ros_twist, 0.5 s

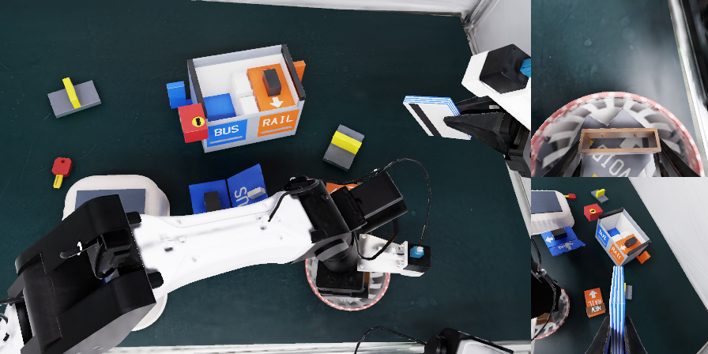R 271 -271 310, 50 60 -62, 86 -41 29, 9. L 154 -205 52, -12 -47 -88, -98 22 2, 59. Camera 1 2 714, 43 -10 -90, -5 -99 9

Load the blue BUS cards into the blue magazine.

right_twist: {linear: {x: 0.000, y: 0.000, z: 0.000}, angular: {x: 0.00, y: 0.00, z: 0.00}}
right_gripper: {position: 0.000}
left_twist: {linear: {x: -0.002, y: 0.000, z: 0.001}, angular: {x: 0.01, y: 0.00, z: -0.01}}
left_gripper: {position: 0.072}
